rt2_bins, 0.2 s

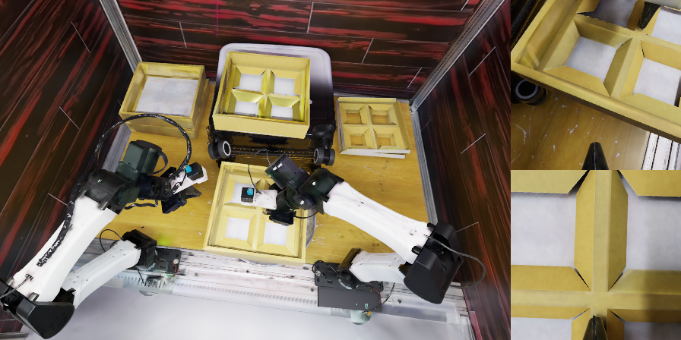R 135 -46 151, 0 45 -89, 100 -3 -2, 0. L 149 147 210, 23 -66 -71, -94 -34 1, 0. Camera -132 -25 914, 46 3 -89, 8 -100 1

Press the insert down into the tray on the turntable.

0 126 124 119 124 130 127 255 128 128 128 128 128 128 255
